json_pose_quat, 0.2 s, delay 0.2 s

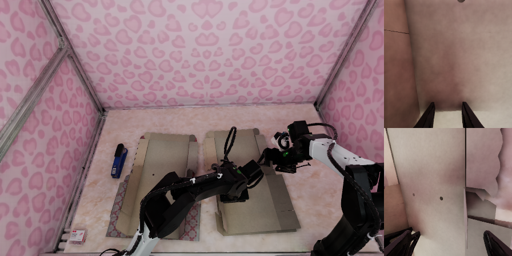R 351 -214 76, 19 47 -86, -4 -87 -48, 86. L 254 -60 20, 18 -8 -98, 1 -100 8, 31. Camera -100 65 897, 63 2 -78, -3 -100 -5
{"right": {"position": [0.351, -0.214, 0.076], "rotation": [0.246, -0.964, 0.044, -0.089], "gripper": 0.086}, "left": {"position": [0.254, -0.060, 0.020], "rotation": [0.041, 0.995, 0.009, 0.090], "gripper": 0.031}}

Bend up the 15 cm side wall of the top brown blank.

{"right": {"position": [0.313, -0.256, 0.078], "rotation": [0.219, -0.970, 0.027, -0.100], "gripper": 0.087}, "left": {"position": [0.255, -0.059, 0.012], "rotation": [0.034, 0.995, 0.012, 0.093], "gripper": 0.032}}
